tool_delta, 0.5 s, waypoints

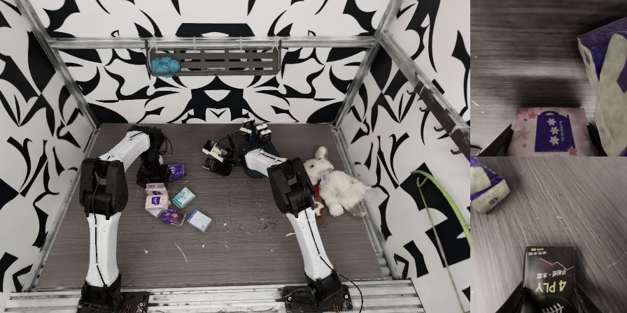R -68 865 614, -66 70 26, 36 0 93, 37. L -279 845 494, 2 97 -24, 100 0 7, 64. Camera 879, 2 79 61, 100 -2 0

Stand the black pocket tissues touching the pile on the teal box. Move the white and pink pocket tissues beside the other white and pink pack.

R510497481500500500495 L496498482501504498494
